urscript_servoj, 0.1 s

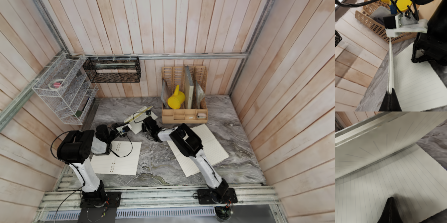R joints 44 139 88 23 14 22, 481 103 19, 78 42 -47, 35 -91 -23, 0. L joints 1 110 32 68 38 54, 423 205 94, 78 -61 -15, -50 -46 -74, 2. Camera -133 -50 879, 64 -1 -77, -3 -100 -1
servoj([0.7705, 2.4249, 1.5358, 0.3937, 0.2458, 0.3905]) # right
rq_move(255) # right
servoj([0.0174, 1.9140, 0.5531, 1.1862, 0.6656, 0.9468]) # left
rq_move(250) # left

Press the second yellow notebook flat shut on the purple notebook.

servoj([0.7713, 2.4338, 1.5258, 0.3505, 0.2468, 0.3914]) # right
servoj([-0.0134, 1.9684, 0.5087, 1.3089, 0.6028, 1.0386]) # left
rq_move(255) # left
